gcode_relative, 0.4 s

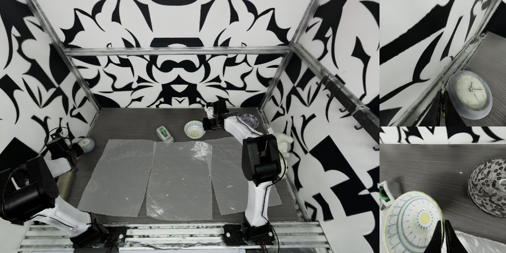R 508 -154 102, 48 37 -79, 27 -92 -27, 5. L 383 557 72, 65 51 -56, 63 -78 2, 2. Camera -55 -56 800, 62 -1 -78, -1 -100 0

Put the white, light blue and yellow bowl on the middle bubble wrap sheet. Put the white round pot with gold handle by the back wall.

T1 G91 G1 X0.3 Y1.5 Z1.9 A-0.1 B0.2 C0.0 S0.0
T2 G91 G1 X-3.4 Y-1.7 Z-5.9 A-0.6 B0.9 C0.0 S0.0
